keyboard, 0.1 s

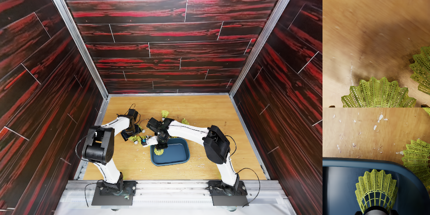R -34 802 337, -22 97 -6, -18 2 98, 24. L -221 845 437, -10 99 13, 82 1 57, 73. Camera 884, -2 77 63, 100 2 0

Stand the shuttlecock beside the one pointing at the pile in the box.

R> x5 L> x9
